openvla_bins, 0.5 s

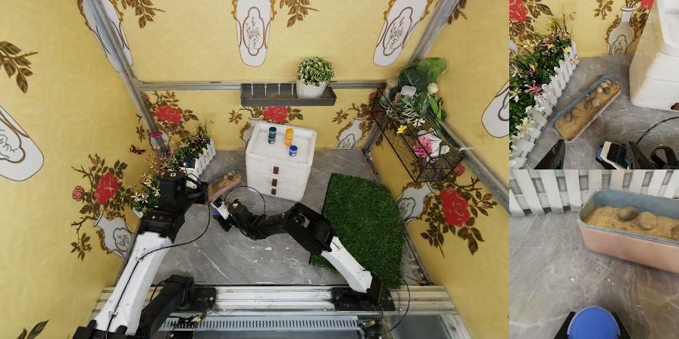R -167 202 957, -76 -7 65, 52 -65 55, 31. L -193 46 743, 13 -35 93, 99 10 -10, 52. Camera 875, -1 -65 -76

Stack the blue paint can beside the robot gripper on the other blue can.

221 129 80 144 148 171 0 128 128 128 128 128 128 142
